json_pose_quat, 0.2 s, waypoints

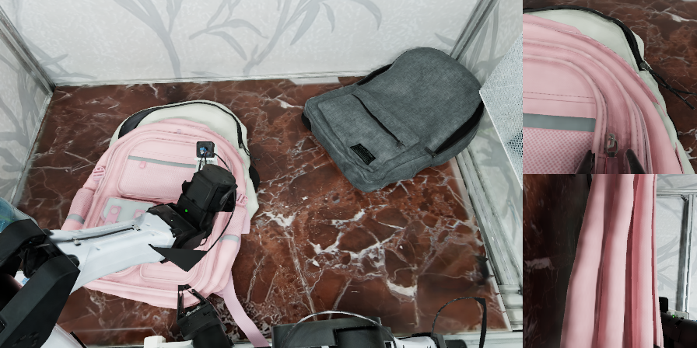R 136 124 73, 87 47 -13, 10 7 99, 42. L 375 73 86, 80 -8 -59, -7 -100 4, 19. Camera -7 -26 789, 48 0 -87, -4 -100 -2
{"right": {"position": [0.136, 0.124, 0.073], "rotation": [0.342, 0.379, 0.647, 0.566], "gripper": 0.042}, "left": {"position": [0.375, 0.073, 0.086], "rotation": [0.035, 0.892, -0.023, 0.451], "gripper": 0.019}}

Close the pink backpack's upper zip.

{"right": {"position": [0.138, 0.119, 0.067], "rotation": [0.347, 0.390, 0.640, 0.564], "gripper": 0.001}, "left": {"position": [0.370, 0.074, 0.078], "rotation": [0.032, 0.899, -0.029, 0.435], "gripper": 0.011}}
